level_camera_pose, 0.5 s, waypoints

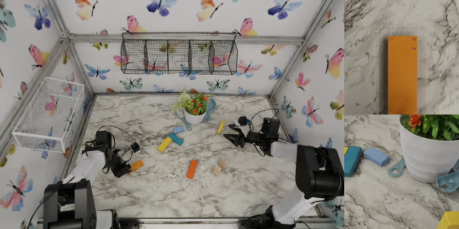R 287 759 499, -78 34 52, 54 -3 84, 55. L -193 818 346, 32 92 23, 58 1 -82, 50. Camera 885, 1 79 62, 100 -2 0
R572690375422534552554497584055 L452704336532592523558501418050

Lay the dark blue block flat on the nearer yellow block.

R537691370445569546564499577055 L452704337532592524558501418051
